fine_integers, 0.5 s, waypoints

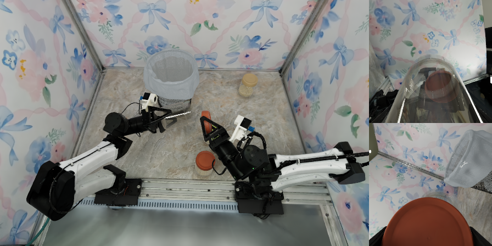R 136 -57 342, 84 54 7, 25 -27 -93, 86. L 186 68 306, 17 -96 21, -24 17 96, 82. Camera -190 1 884, 52 2 -85, 3 -100 -1
13578,-5719,34203,-15221,4957,-10921,8635,18600,6826,30622,13653,-235,3263,8231

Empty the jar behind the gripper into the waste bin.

13597,-5725,34181,-15212,4976,-10924,4565,14484,5267,30770,13001,-1227,1357,4193
